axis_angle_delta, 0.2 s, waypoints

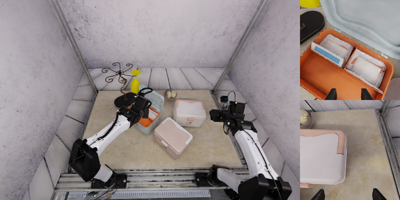R 329 -352 245, 76 -5 -65, -7 -100 0, 62. L 368 112 226, 70 -13 -71, -15 -99 3, 29. Camera -121 75 900, 65 -2 -76, -2 -100 1

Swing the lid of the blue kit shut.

right rotation: 0.45 -0.56 0.70 0.1; gripper: 6.2
left position: -0.3 -0.8 3.5; rotation: -0.06 -0.29 -0.95 17.2; gripper: 3.0
